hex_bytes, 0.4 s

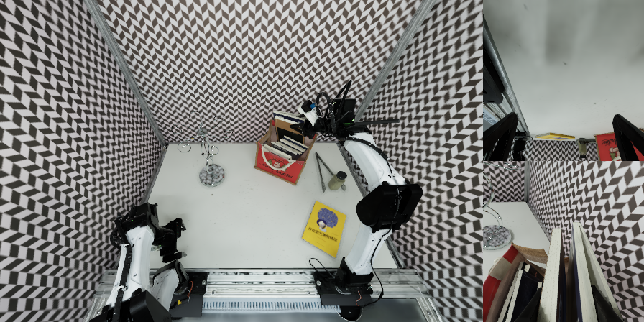R 225 462 580, -73 34 60, 51 -31 80, 39. L -238 717 171, 34 93 10, -21 -3 98, 92. Camera 796, -1 78 63, 100 1 0

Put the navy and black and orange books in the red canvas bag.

7E18207E87EE7ED80D9347FA802802800800800000
